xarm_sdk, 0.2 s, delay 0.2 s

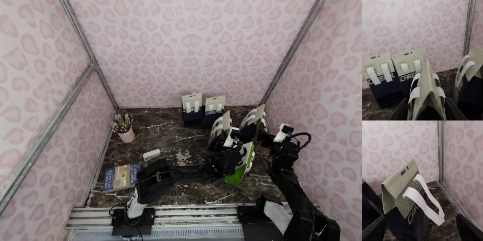R 339 -394 237, 98 -19 -8, -20 -97 -14, 89. L 302 -155 280, 98 -22 -1, -22 -97 -8, 46. Camera -103 70 877, 63 0 -77, -2 -100 -1
right.set_servo_cartesian([338.9, -394.1, 236.9, -121.1, -80.8, -70.2])
right.set_gripper_position(850)
left.set_servo_cartesian([302.2, -154.7, 279.8, -95.2, -85.6, -97.2])
left.set_gripper_position(442)

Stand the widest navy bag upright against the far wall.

right.set_servo_cartesian([338.9, -394.0, 237.2, -120.9, -80.9, -70.4])
left.set_servo_cartesian([300.2, -158.0, 261.2, -106.4, -83.6, -86.2])
left.set_gripper_position(432)
